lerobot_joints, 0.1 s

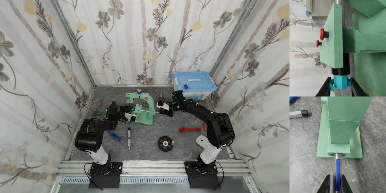R joints 20 102 71 -31 -38 -54, 350 -68 124, 14 70 -70, 99 -13 6, 17. L joints -6 96 33 38 35 92, 391 166 104, 68 -65 -35, -38 9 -92, 30. Camera -126 60 897, 63 0 -78, 0 -100 0
{"right_j1.pos": 20.4, "right_j2.pos": 101.5, "right_j3.pos": 70.8, "right_j4.pos": -31.5, "right_j5.pos": -37.8, "right_j6.pos": -54.3, "right_grip.pos": 18, "left_j1.pos": -6.3, "left_j2.pos": 96.4, "left_j3.pos": 33.4, "left_j4.pos": 38.4, "left_j5.pos": 34.9, "left_j6.pos": 92.4, "left_grip.pos": 32}

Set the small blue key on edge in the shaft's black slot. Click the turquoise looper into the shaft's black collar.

{"right_j1.pos": 20.2, "right_j2.pos": 101.0, "right_j3.pos": 70.5, "right_j4.pos": -31.1, "right_j5.pos": -37.7, "right_j6.pos": -54.5, "right_grip.pos": 19, "left_j1.pos": -6.4, "left_j2.pos": 96.3, "left_j3.pos": 33.4, "left_j4.pos": 38.5, "left_j5.pos": 35.4, "left_j6.pos": 92.5, "left_grip.pos": 18}
